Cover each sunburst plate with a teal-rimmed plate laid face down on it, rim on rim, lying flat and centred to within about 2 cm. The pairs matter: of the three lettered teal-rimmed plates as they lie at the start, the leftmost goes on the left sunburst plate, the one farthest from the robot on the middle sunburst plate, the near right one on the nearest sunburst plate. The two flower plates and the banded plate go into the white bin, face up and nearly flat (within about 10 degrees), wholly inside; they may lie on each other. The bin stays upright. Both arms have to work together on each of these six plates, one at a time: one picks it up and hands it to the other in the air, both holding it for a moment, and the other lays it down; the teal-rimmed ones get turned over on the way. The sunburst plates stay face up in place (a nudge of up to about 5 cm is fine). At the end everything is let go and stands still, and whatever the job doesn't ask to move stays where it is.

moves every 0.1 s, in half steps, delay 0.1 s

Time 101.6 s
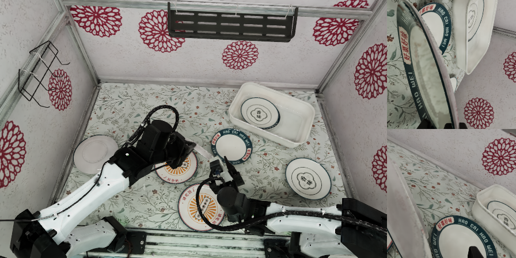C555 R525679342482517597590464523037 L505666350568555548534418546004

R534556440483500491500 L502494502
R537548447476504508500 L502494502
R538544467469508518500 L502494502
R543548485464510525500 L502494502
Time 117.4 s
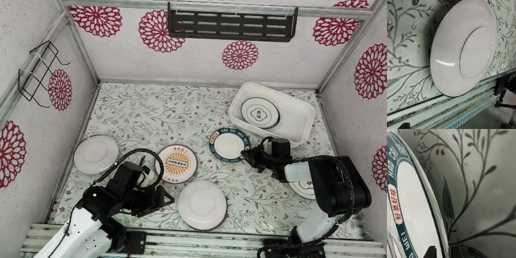C555 R555717372442557558542582461006 L481694309569572509571431511070

R494498494490502497495
R499482488490500497495
R505466484490500499495
R510444477490500499496
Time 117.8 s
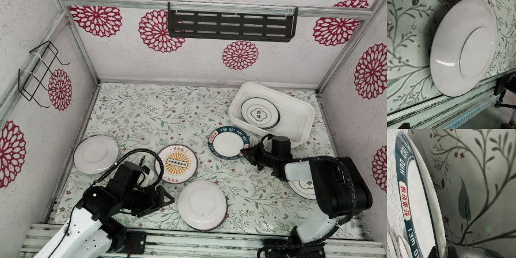C555 R555715371442558557542581460004 L481694309569572509571431511070

R513420481
R508426493
R502440506506498502496
R497464508506496504496
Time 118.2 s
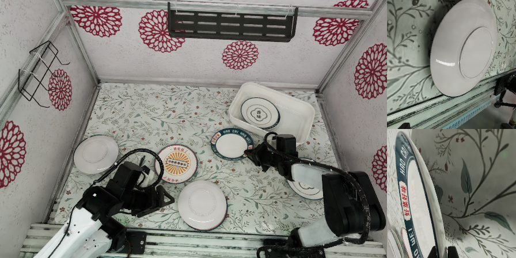C555 R557709368444562555543579456004 L481694309569572509571431511070

R494474506504496504496
R493468513508496503496
R491466515510496503496
R491464517512496503496
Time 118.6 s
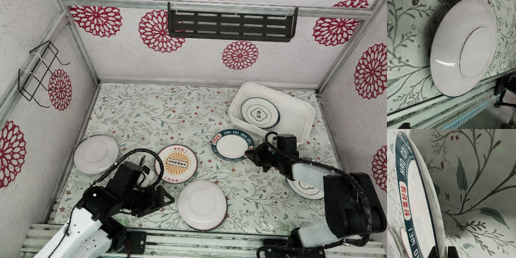C555 R558709367444563553543577453004 L481694309569572509571431511070

R493468515510496503496
R495476508508498503496
R496488504
hold
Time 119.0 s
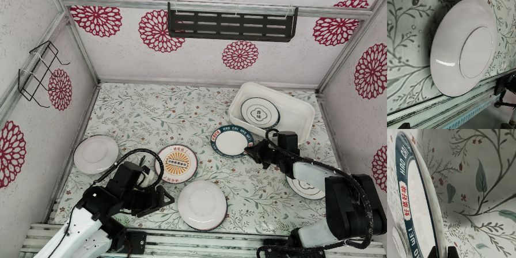C555 R557705369442560555542580457004 L481694309569572509571431511070

hold
hold
R488482501500502500496
R476462500498506498496
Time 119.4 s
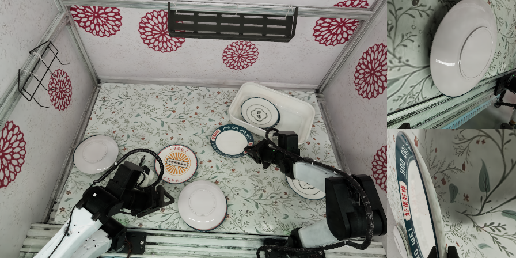C555 R557705369442559555542580458004 L481694309569572509571431511070

R464442496507504489496
R453428493515500479496
R469452492513500479496
R477466492514502471496
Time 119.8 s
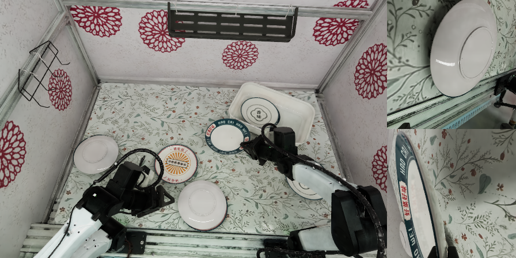C555 R548692368442556559546583468004 L481694309569572509571431511070

R479474491520504463496
R467468486527502454496
R463454486535500454496
R467450492539502451496
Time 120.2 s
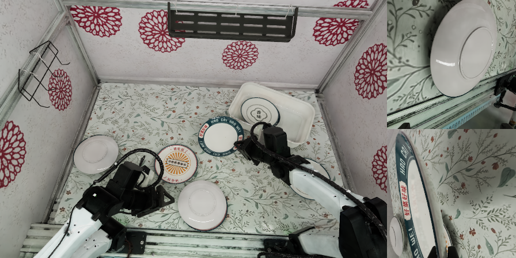C555 R540687364447557563560578480004 L481694309569572509571431511070

R474452494541506451496
R474454494543508451496
R474452494545508453496
R474456496545510453496
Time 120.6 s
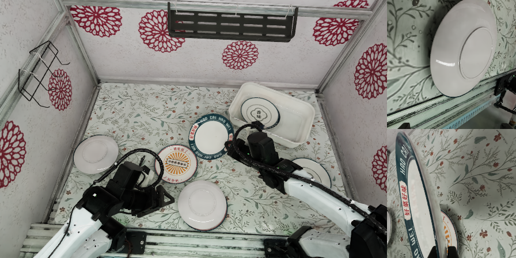C555 R531680360454553571575566499004 L481694309569572509571431511070

R472460500547510453496
R472462498547510453496 L499484518494490500500
R472464498549510453496 L498468534488480501500
R478474497545512457496 L497446548486474499496
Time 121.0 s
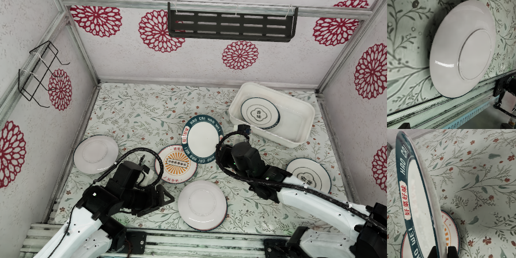C555 R523676356461547579586548515004 L482691312568572512570431515070

R486478499541512461496 L495440548484474499500
R492482501538514465496 L493440543484474497500
R496486500536514468496 L493440539484476497500
R494492496536512468496 L494442534484478497500
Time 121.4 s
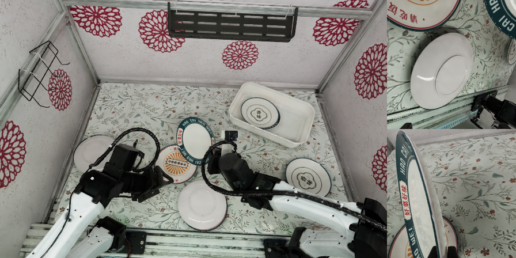C555 R517674353465538586592530524004 L481679323567571520566430528067

R495498492534512466496 L494442534482478497500
R499508490534510466496 L492442537484476497494
R501516488532510464496 L489444539484474499494
R505518488530512464496 L489448539484472501500
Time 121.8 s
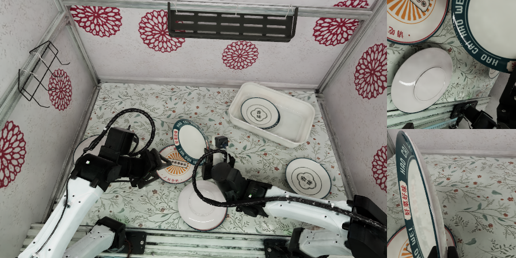C555 R513673350467530590594514530004 L481668332566571525560430538061

R508512495524512474496 L490470523486480501500
R510510495524512476496 L493476518486480501500
R512510495523512478496 L495480514484480499500
R509514491522512476496 L497474518486480499500
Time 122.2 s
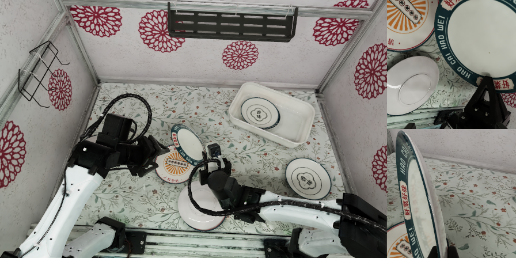C555 R512673348469523592595500532004 L481661338564571529556431547061

R509516491519510479496 L497476516488482499500
R512514495517510481496 L497484510488484499500
R514514499513512485496 L498496504490488499500
R512516495515510483496 L500500502490486499493
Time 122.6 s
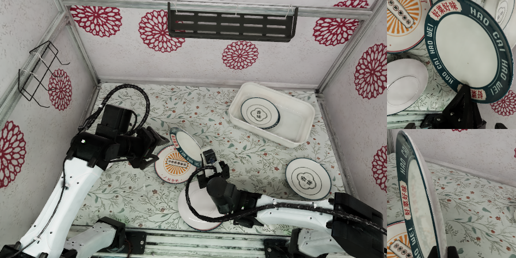C555 R511673346469518593594491533004 L481656341562571533550431552061

R509520489519508479496 L504502502490484499493
R509524487520508475496 L506498506492482497500
R509520489520508477496 L509496507494484496500
R509514491523508478496 L507496508496488496500
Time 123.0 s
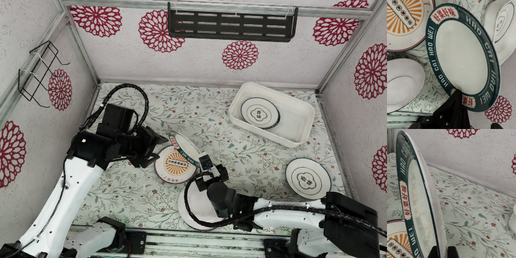C555 R509675344468513594592479534004 L481656342560572535545433559055

R509510489525506478496 L504498506498492498500
R511510491519508483496 L504500502
R512508495513508489496 L504500500
R514506499508510495496 L504500498
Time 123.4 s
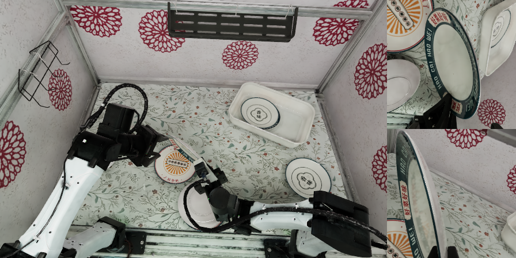C555 R509675343467507594589469533004 L481656343559571537543433561055

R516512501504510496496 L504502498
R516520501502510494496 L504500498
R516526501500510494496
R514524499500510494496
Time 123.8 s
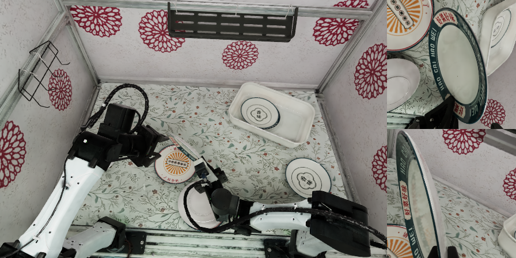C555 R509674343469505595589468531004 L482656343559572537543433561055

R510514499500506498496
R506502500
hold
hold
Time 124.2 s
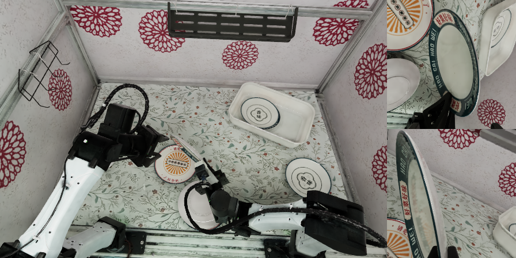C555 R511676343471505596590467529004 L482656343559572537543433561055

hold
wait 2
L519502513500502500500
L538504528
L557508540500504502500
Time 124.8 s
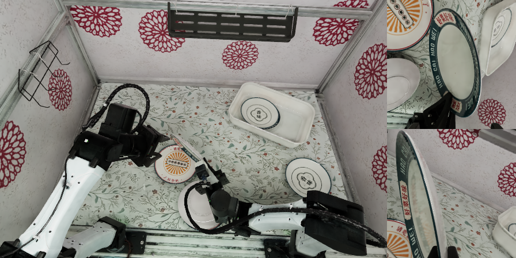C555 R511676343472505596590467528004 L484656344560572535544434561055

L561510548
L541504537
L528514528502496500500
L519522521500496500500
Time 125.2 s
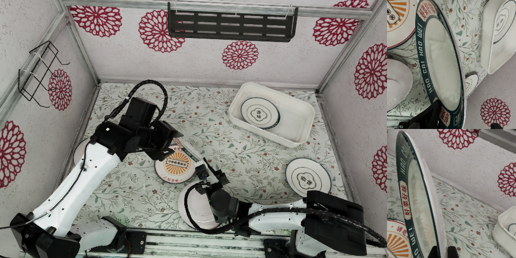C555 R511676343472505596590467528004 L493659349560573533546435560055

L519532519
L513534513
L511536509494498502491
L511530509496498502491
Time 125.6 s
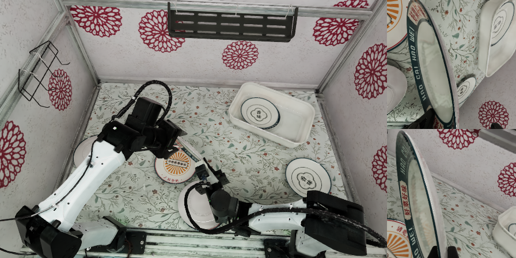C555 R511676343471505596590467529004 L495661351560573534546434560051

L513532509496498502495
L511534507
L506530506
L502524504498498502483
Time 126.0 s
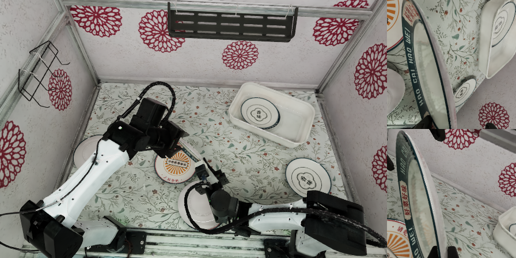C555 R511676343471505596590467529004 L498663352560573534546435560047

L502520504498498502483
L500516502498500502461
L502514502498500502470
L502510504498500502488
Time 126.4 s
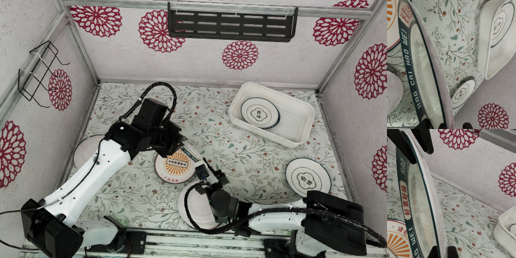C555 R511676343472505596591468528004 L498664352560573534546434559004

L505504508500498498500
L505504508
L502504506
L503504508
L502504506
L502504506
L502504506
L502504506
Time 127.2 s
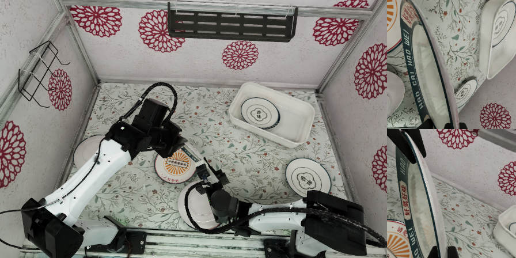C555 R511676343472505596591468528004 L498664353560573534546434559004

L502502506
L502502504
R496498498
R496498498
